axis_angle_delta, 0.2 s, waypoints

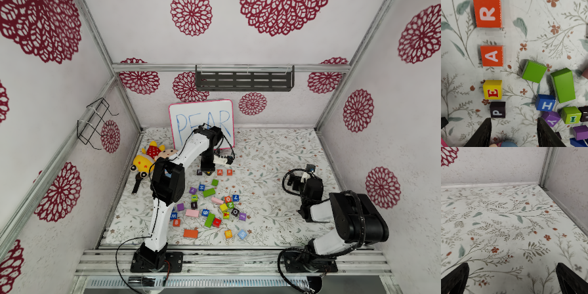R 360 -350 80, 92 -21 -32, -21 -98 4, 93. L 387 110 88, -1 1 -100, -100 0 1, 46. Camera -125 51 884, 64 0 -77, 0 -100 0

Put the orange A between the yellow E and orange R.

done
